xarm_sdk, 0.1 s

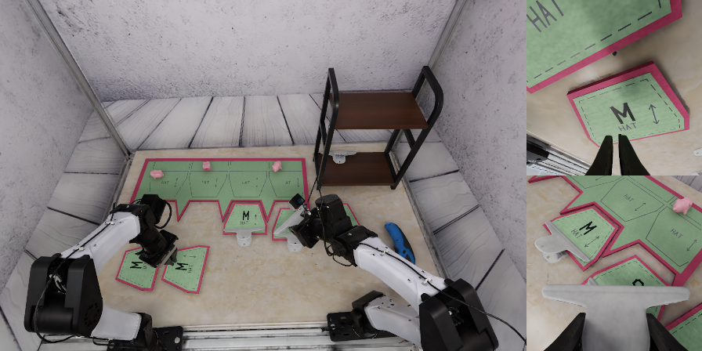R 277 -153 113, 57 46 -68, 65 -76 4, 50. L 210 247 60, -11 -18 -98, 85 -53 0, 4. Camera -135 -36 892, 62 -2 -79, -7 -100 -3
right.set_servo_cartesian([276.8, -152.8, 112.5, 176.7, -47.1, 43.1])
right.set_gripper_position(489)
left.set_servo_cartesian([210.0, 246.8, 59.8, 179.9, 12.1, 57.7])
left.set_gripper_position(43)

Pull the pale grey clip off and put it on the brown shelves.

right.set_servo_cartesian([287.6, -222.8, 93.9, 178.6, -44.9, 32.6])
right.set_gripper_position(345)
left.set_servo_cartesian([211.9, 247.4, 65.8, 180.1, 11.0, 54.7])
left.set_gripper_position(34)
